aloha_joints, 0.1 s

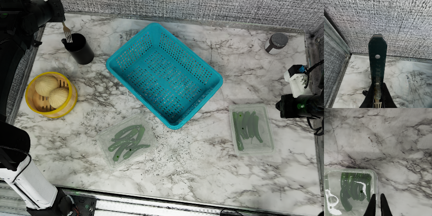R joints -13 102 83 -56 -12 -21, 385 -356 119, 28 14 -95, 18 -98 -10, 6. L joints 7 122 116 -31 -1 1, 598 379 239, 80 11 -59, 12 -99 -2, 11. Camera 148 -3 756, 28 3 -96, 11 -99 0
[0.116, 2.126, 2.032, -0.544, -0.018, 0.009, 0.12, -0.228, 1.783, 1.443, -0.980, -0.207, -0.358, 0.07]

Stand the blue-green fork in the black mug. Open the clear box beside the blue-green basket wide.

[0.112, 2.130, 2.052, -0.484, -0.009, 0.004, 0.00, -0.363, 1.835, 1.365, -1.078, -0.300, -0.498, 0.00]
